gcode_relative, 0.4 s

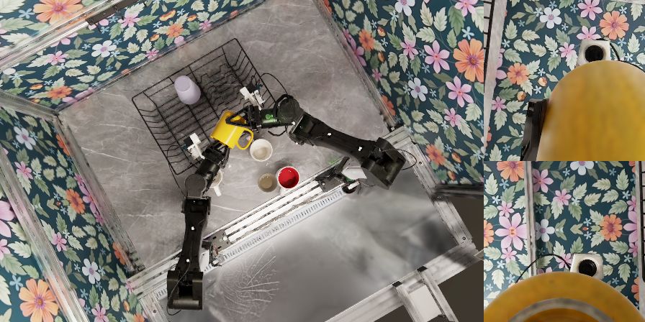R 334 -8 276, 37 93 -4, -4 -2 -100, 81. L 301 27 253, 50 -87 -4, 11 2 99, 32. Camera 170 44 1216, 5 -2 -100, -48 -87 0

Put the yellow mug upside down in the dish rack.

T1 G91 G1 X5.9 Y-7.2 Z-1.0 A0.0 B0.0 C0.0 S39.6
T2 G91 G1 X-13.8 Y23.6 Z-0.5 A0.4 B0.2 C-0.1 S32.1
